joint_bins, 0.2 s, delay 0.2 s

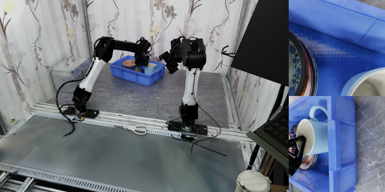R joints 18 93 67 -15 -15 57, 418 -116 166, 59 47 -65, -26 -65 -71, 94. L joints -29 132 113 -33 -16 -26, 541 57 102, 66 -3 -75, 1 -100 5, 36. Camera -883 -285 732, 83 20 -52, 23 -97 0

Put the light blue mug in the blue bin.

128 128 128 128 128 128 255 126 113 121 123 127 127 97
